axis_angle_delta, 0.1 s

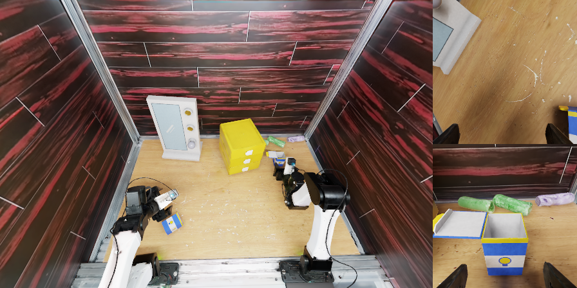R 481 -324 67, 98 -5 -17, -5 -100 -1, 68. L 259 275 139, 68 -26 -69, -70 -51 -50, 80. Camera -76 60 882, 66 -2 -75, -2 -100 1

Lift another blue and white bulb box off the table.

right position: 0.0 0.0 0.0; gripper: 6.8
left position: -5.4 0.2 -1.7; rotation: -0.45 0.86 -0.23 12.0; gripper: 8.0
